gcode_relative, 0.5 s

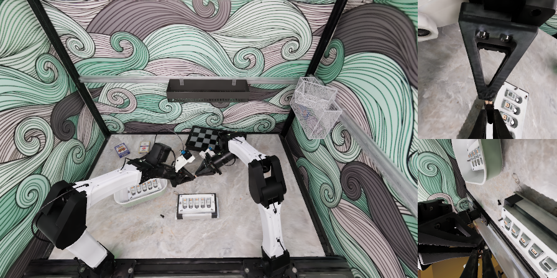R 331 -25 164, -33 83 -45, -6 -49 -87, 6. L 312 5 162, 16 -77 -61, -87 -40 28, 8. Camera -123 -65 854, 69 -1 -72, 0 -100 1

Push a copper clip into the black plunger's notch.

T1 G91 G1 X-3.6 Y2.9 Z-3.1 A0.0 B0.0 C0.0 S0.0
T2 G91 G1 X0.1 Y0.0 Z0.1 A0.0 B0.0 C0.0 S0.0
